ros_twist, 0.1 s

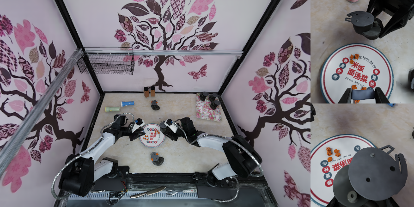R 269 -23 100, 34 76 -55, 92 -40 0, 55. L 232 141 134, 30 -79 -53, -92 -40 6, 29. Camera -145 37 903, 63 4 -78, 7 -100 1

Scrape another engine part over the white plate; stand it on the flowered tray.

right_twist: {linear: {x: 0.169, y: -0.186, z: 0.004}, angular: {x: 0.02, y: 0.00, z: -0.93}}
right_gripper: {position: 0.044}
left_twist: {linear: {x: 0.000, y: 0.000, z: 0.000}, angular: {x: 0.00, y: 0.00, z: 0.00}}
left_gripper: {position: 0.000}
